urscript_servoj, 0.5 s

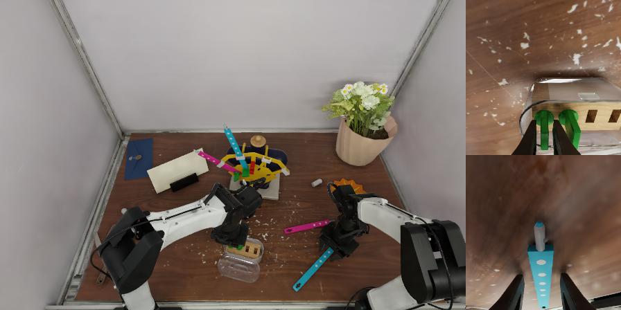R joints 6 88 45 -52 -12 56, 190 -247 16, -18 21 -96, -77 -64 0, 39. L joints -50 100 70 -58 0 -35, 207 65 65, 2 -2 -100, -26 -97 1, 19. Camera -126 46 885, 65 1 -76, 0 -100 -2
servoj([0.0992, 1.5319, 0.7778, -0.9050, -0.2019, 0.9691]) # right
rq_move(146) # right
servoj([-0.8692, 1.7378, 1.2234, -1.0192, -0.0061, -0.6097]) # left
rq_move(203) # left

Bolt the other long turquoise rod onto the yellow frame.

servoj([0.1025, 1.5245, 0.7834, -0.9427, -0.2047, 0.9713]) # right
rq_move(255) # right
servoj([-0.8692, 1.7385, 1.2410, -1.0606, -0.0041, -0.6059]) # left
rq_move(255) # left
